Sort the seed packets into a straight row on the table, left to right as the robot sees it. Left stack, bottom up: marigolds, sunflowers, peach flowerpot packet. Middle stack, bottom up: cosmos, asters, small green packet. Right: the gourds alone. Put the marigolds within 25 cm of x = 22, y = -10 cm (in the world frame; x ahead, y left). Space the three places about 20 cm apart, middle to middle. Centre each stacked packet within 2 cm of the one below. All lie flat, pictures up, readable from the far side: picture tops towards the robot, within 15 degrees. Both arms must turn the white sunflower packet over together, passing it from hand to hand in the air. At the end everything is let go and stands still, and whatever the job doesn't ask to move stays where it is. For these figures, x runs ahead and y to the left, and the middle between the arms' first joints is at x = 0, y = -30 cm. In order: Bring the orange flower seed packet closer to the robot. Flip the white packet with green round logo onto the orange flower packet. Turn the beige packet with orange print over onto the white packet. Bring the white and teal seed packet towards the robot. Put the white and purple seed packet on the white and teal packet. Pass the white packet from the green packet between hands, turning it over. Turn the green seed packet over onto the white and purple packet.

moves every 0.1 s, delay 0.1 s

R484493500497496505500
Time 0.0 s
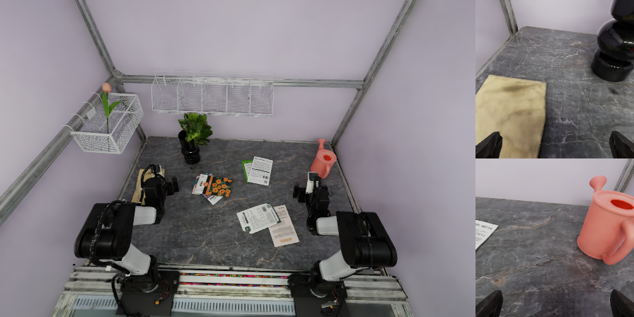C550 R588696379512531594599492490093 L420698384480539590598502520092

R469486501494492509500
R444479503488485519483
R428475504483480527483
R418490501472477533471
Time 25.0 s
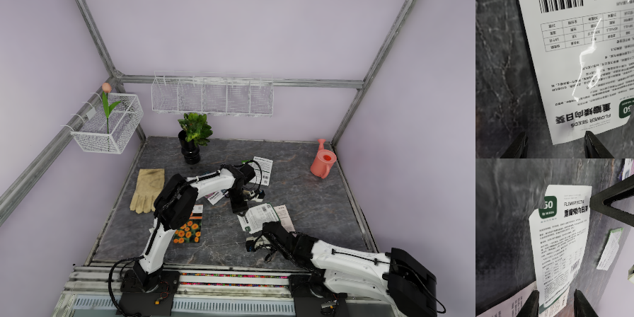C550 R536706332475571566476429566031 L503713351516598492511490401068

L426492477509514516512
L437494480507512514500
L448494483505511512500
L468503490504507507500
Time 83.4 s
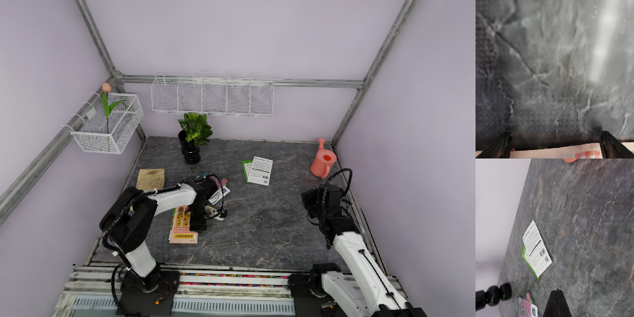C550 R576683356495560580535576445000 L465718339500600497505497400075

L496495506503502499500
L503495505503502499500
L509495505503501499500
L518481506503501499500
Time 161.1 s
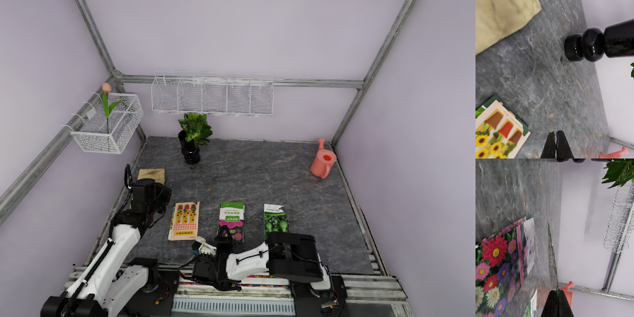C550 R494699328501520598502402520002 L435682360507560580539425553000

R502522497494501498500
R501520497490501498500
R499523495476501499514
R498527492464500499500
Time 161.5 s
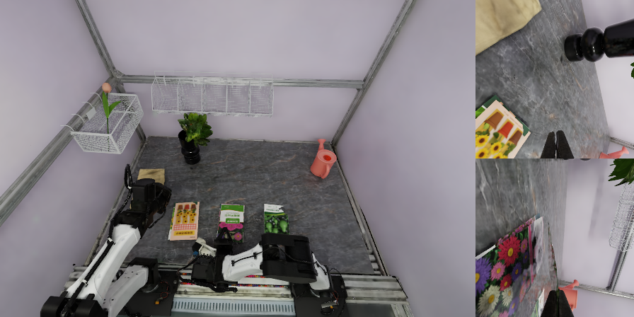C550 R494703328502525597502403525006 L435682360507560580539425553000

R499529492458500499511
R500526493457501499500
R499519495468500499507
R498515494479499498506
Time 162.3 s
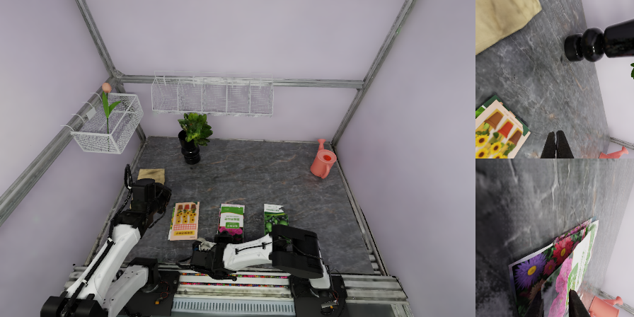C550 R495711326503562578502422562022 L435682360507560580539425553000

R498501498496500500500
R497499499
hold
hold
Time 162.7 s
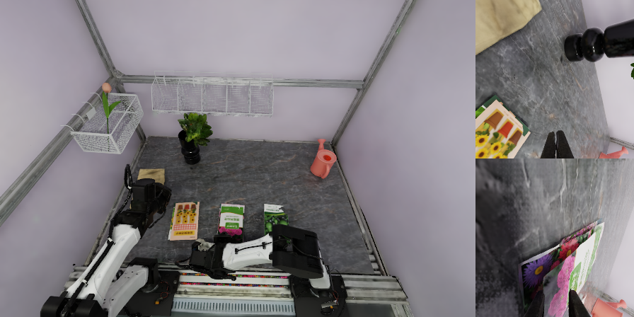C550 R494712325502565576501424565022 L435682360507560580539425553000

hold
hold
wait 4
R500497492 L500500500500500500530
R501495483 L500500500500500500530
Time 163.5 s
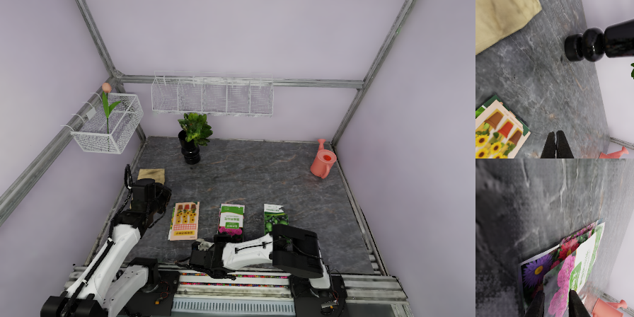C550 R494711325503566575502425566022 L435682360507560580539425553019

R508485485499503503500 L500500500500500500519
R514476489497506505500
R535472513492516512500
R552475532487524518500
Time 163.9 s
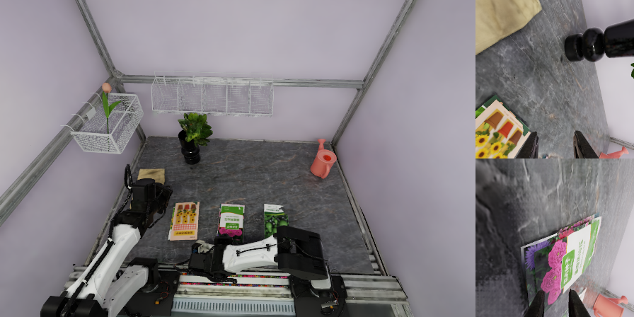C550 R496705323502567574508426567022 L435682360507560580539425553029

R569482545485530522500
R573489545484530523500
R568491535487527527505
R562491531489525530505
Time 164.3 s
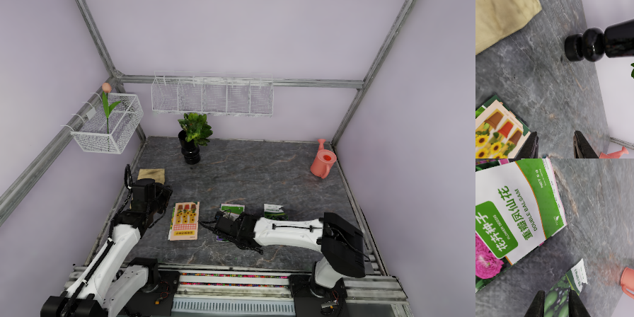C550 R522696339510577563548441565024 L435682360507560580539425553029

R561489528494524533505
R559487528498522534500
R559486525504520534500
R558484524509517532500
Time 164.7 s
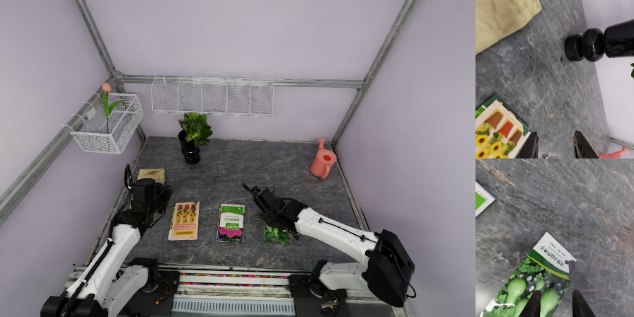C550 R552690349503579561586466539028 L435682360507560580539425553029

R556482523514515529500
R554480523518512526500
R543481521518508521500
R533482519518504517500
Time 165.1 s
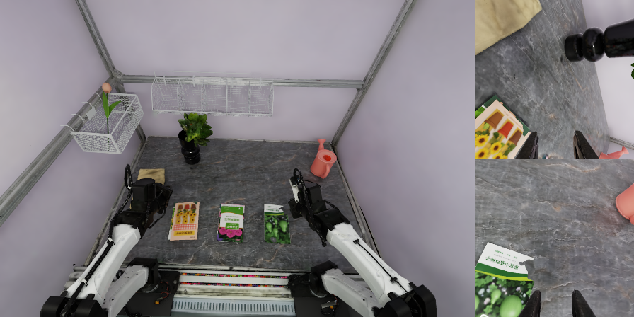C550 R574685353503569572598482513028 L435682360507560580539425553029

R511487515513498511500
R496493511509494506500
R488496508506493504500
R489499506504494502500
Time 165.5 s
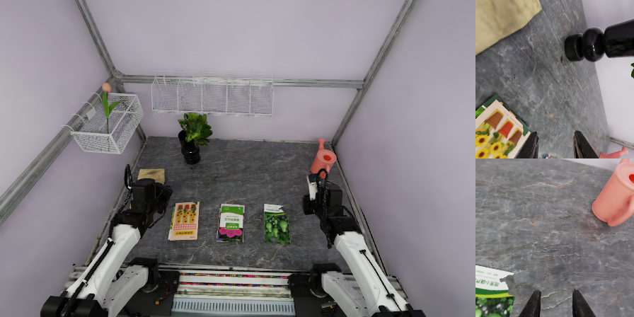C550 R579682355500563578599489509028 L435682360507560580539425553029

R491500505503496502500
R492500505503496501500
R493500504502497501500
R495500503
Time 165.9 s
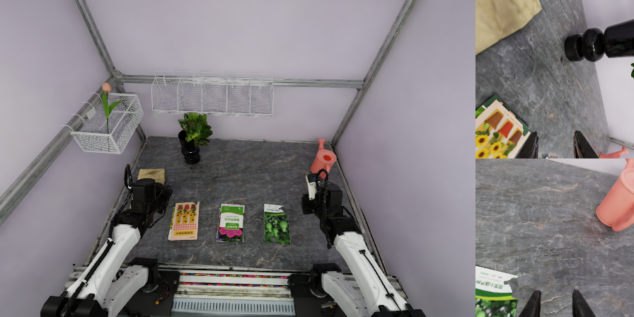C550 R578682356497561579599490512028 L435682360507560580539425553029

R497500502
hold
hold
hold
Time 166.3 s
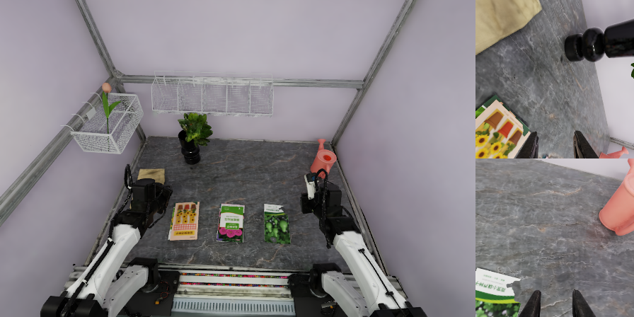C550 R577682357496560580599490513028 L435682360507560580539425553029

hold
hold
hold
hold
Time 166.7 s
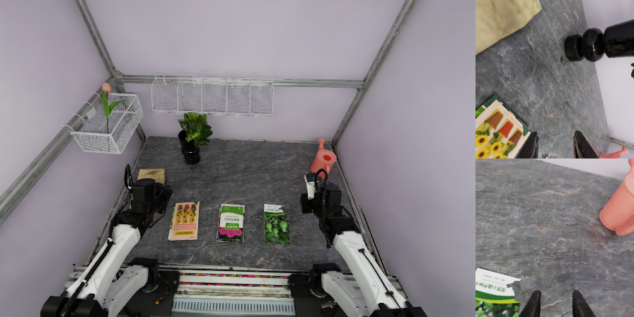C550 R577682357496561579599490513028 L435682360507560580539425553029

hold
hold
hold
hold
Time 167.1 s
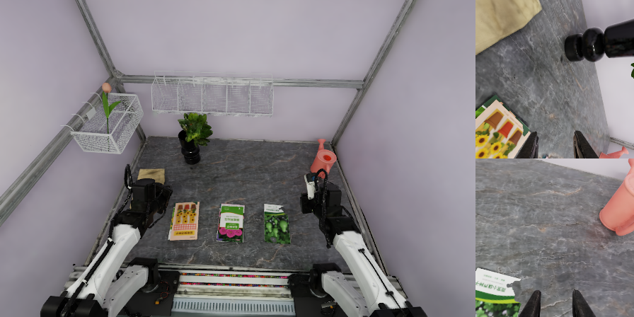C550 R577682357496561579599490513028 L435682360507560580539425553029

hold
hold
hold
hold
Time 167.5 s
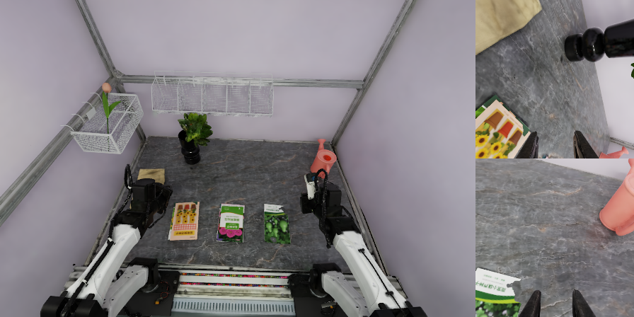C550 R577682357496561579599490513028 L435682360507560580539425553029

done
